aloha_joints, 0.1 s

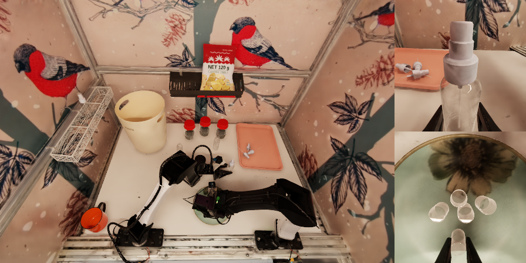R joints 76 100 56 -38 17 70, 124 -14 34, 31 4 -95, 9 -100 -1, 16. L joints -38 144 64 77 49 3, 333 -118 46, 6 -100 -5, -100 -6 -1, 36. Camera -153 78 916, 66 -1 -75, 1 -100 3
[-0.660, 2.514, 1.125, 1.346, 0.849, 0.050, 0.38, 1.322, 1.751, 0.972, -0.668, 0.305, 1.216, 0.17]

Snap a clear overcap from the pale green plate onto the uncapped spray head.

[-0.660, 2.514, 1.125, 1.347, 0.849, 0.050, 0.15, 1.304, 1.699, 1.036, -0.791, 0.295, 1.189, 0.01]
